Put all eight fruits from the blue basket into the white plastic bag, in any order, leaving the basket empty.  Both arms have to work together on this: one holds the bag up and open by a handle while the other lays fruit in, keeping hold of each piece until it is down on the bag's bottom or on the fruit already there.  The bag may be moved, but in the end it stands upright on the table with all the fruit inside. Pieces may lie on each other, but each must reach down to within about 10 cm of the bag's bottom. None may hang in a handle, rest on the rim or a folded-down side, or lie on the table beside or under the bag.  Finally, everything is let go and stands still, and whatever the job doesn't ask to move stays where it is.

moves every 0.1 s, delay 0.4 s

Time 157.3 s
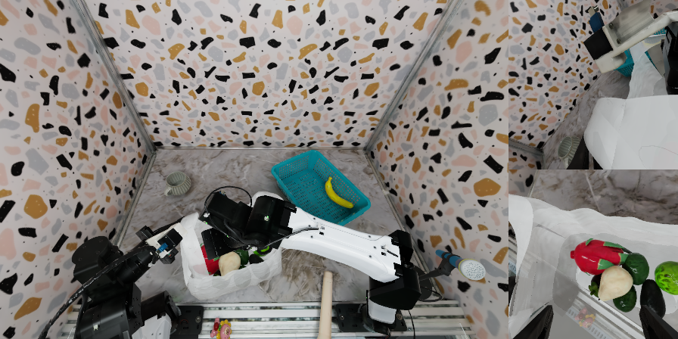C550 R482640307456587522583531547082 L460624314554517583563558448006

R509413527522503523500
R509421525520503521500
R510429522517504518500
R517425532520505518500
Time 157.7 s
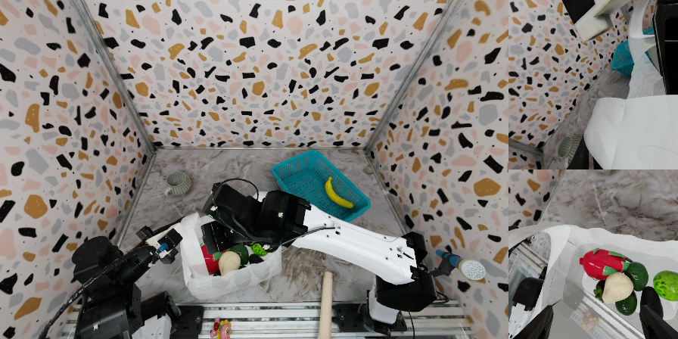C550 R482630308449582527579534551082 L460624314554517583563558448006

R517433529518505515500
R524421541523505518500
R522426532521505517500
R519432523518504516500
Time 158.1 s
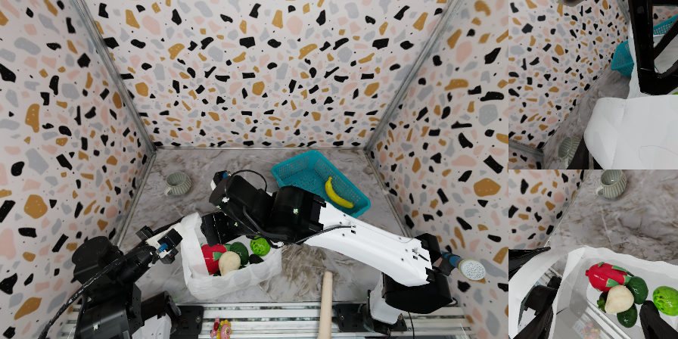C550 R481623312442575533576535554082 L460624314554517583562558448006

R525438525517505512500
R532443532517505508500
R540442540518506507500
R535442531517506508500
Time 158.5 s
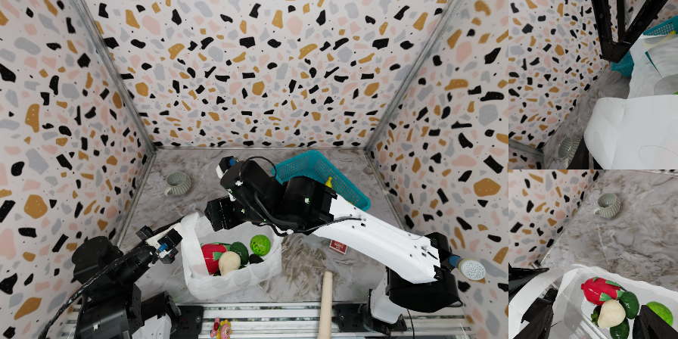C550 R484616320438567541575535556082 L460624314554517583563558448006

R538443526516504506500
R542445525515504504500
R547448528515504502500
R554453531513506500500
